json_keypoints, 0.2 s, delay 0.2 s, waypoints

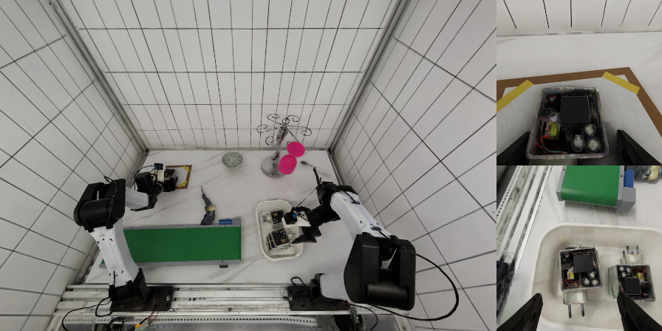R 196 -226 126, -12 64 -76, 98 17 -1, 78. L 522 361 16, 87 -11 -47, -11 -99 1, 78. Camera -54 -65 800, 65 0 -76, 0 -100 0
{"right": {"points": [210.7, -302.6, 218.0, 148.5, -234.7, 126.9, 244.5, -217.9, 126.1]}, "left": {"points": [416.8, 373.5, 73.3, 516.0, 312.1, 17.0, 527.3, 409.4, 15.9]}}

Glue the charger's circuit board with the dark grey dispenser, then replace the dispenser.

{"right": {"points": [210.3, -303.0, 218.0, 147.9, -234.6, 127.4, 244.1, -217.8, 126.4]}, "left": {"points": [387.6, 339.1, 151.2, 488.6, 288.5, 89.3, 490.6, 382.0, 86.9]}}
